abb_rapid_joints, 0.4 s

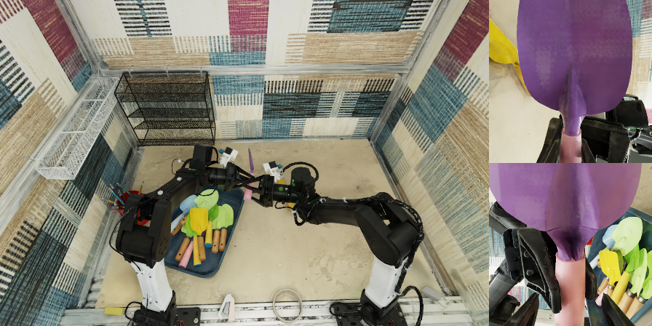R joints 32 106 53 45 -45 78, 350 50 179, 22 97 -9, 8 -11 -99, 62. L joints -15 107 74 -9 67 -40, 385 41 185, 3 -96 -26, -15 -26 95, 20. Camera -116 64 876, 64 -1 -77, -3 -100 -1
T_ROB_R: MoveAbsJ [31.9,106.1,53.5,45.5,-45.3,77.7], vmax, fine, tool0;
T_ROB_R: g_MoveTo 62.2;
T_ROB_L: MoveAbsJ [-15.4,107.1,74.1,-9.4,67.4,-40.0], vmax, fine, tool0;
T_ROB_L: g_MoveTo 19.5;

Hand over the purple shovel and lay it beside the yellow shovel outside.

T_ROB_R: MoveAbsJ [31.9,106.1,53.5,45.5,-45.5,77.4], vmax, fine, tool0;
T_ROB_R: g_MoveTo 22.8;
T_ROB_L: MoveAbsJ [-15.4,107.1,74.1,-9.7,67.4,-40.0], vmax, fine, tool0;
T_ROB_L: g_MoveTo 0.0;
